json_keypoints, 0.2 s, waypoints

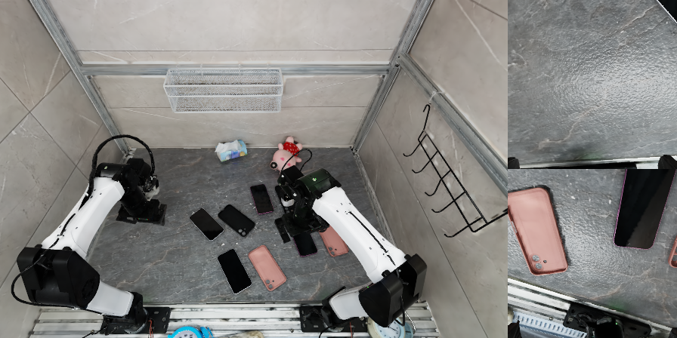R 196 -197 204, -1 0 -100, 34 -94 0, 91. L 256 285 170, -2 1 -100, -9 -100 -1, 91. Camera -117 -57 888, 64 -1 -77, -1 -100 0
{"right": {"points": [197.4, -196.5, 323.6, 177.3, -144.8, 203.7, 215.2, -248.7, 203.5]}, "left": {"points": [257.9, 284.2, 290.0, 250.4, 229.8, 169.7, 260.7, 340.4, 170.3]}}

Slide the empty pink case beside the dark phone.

{"done": true}
